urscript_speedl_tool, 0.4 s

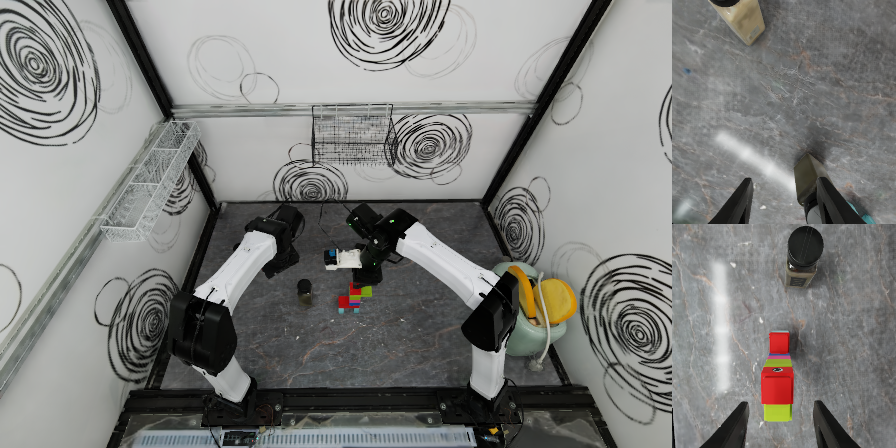R 56 704 404, -32 95 0, -1 -1 100, 48. L -172 735 457, -18 95 24, 81 1 59, 49. Camera 894, 0 76 65, 100 0 0

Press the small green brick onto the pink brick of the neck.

speedl(in_tool([0.002, 0.002, 0.000, -0.01, 0.00, 0.01]), a=5) # right
rq_move(120) # right
speedl(in_tool([0.000, 0.000, 0.000, 0.00, 0.00, 0.00]), a=5) # left
rq_move(119) # left
